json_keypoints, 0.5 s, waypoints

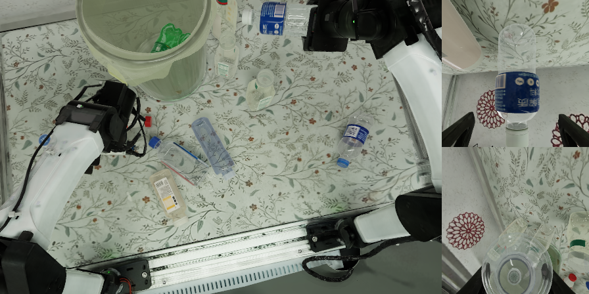R 450 -250 262, 55 8 -83, -82 22 -52, 59. L 337 308 134, 19 74 -64, -97 26 1, 89. Camera 149 -9 771, 17 -3 -98, -20 -98 0
{"right": {"points": [383.6, -260.3, 361.8, 481.9, -258.8, 282.6, 417.3, -241.5, 241.5]}, "left": {"points": [314.4, 218.6, 211.2, 284.5, 322.0, 135.0, 390.0, 293.6, 133.5]}}

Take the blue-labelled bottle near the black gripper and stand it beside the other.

{"right": {"points": [291.2, -192.9, 335.4, 392.0, -148.9, 276.4, 344.2, -155.4, 228.9]}, "left": {"points": [260.6, 192.2, 276.7, 249.1, 240.1, 154.4, 351.1, 212.8, 183.0]}}
